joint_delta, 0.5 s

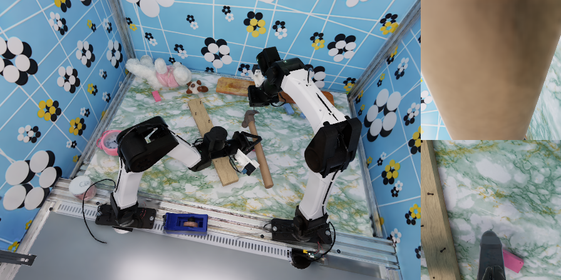R joints 23 110 109 -69 -4 10, 401 -121 204, 30 20 -93, 25 -96 -12, 2. L joints -54 113 49 57 12 94, 277 -137 137, 40 -91 -14, -4 14 -99, 35. Camera -193 13 851, 54 2 -84, 8 -100 2

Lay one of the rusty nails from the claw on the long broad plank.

R519359284694542513498 L499499497503507503477
